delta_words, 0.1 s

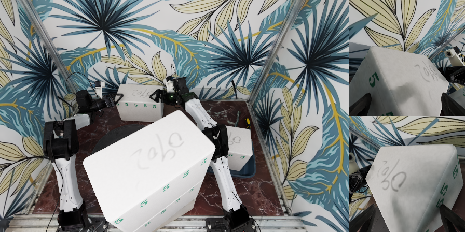R -80 704 699, -76 49 44, 65 64 40, 94. L -300 705 714, 76 8 65, 54 -64 -55, 94. Camera 877, 1 78 63, 100 -2 0

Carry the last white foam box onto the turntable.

R left 11 up 26 near 14 tipaway 3 ccw 6 tipleft 2 L right 26 up 16 near 11 tipaway 3 cw 5
